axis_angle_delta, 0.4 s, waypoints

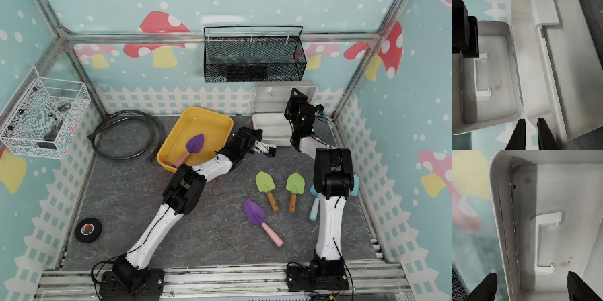R 677 -297 198, 100 2 0, 0 1 -100, 70. L 566 -157 88, 76 -58 -29, -23 17 -96, 12. Camera -118 27 940, 57 -4 -82, -2 -100 3

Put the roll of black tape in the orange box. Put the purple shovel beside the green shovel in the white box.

right position: -0.2 0.1 1.7; rotation: -0.33 -0.84 -0.43 1.1
left position: 0.4 -0.7 4.3; rotation: -0.67 -0.74 -0.01 8.3; gripper: 1.3
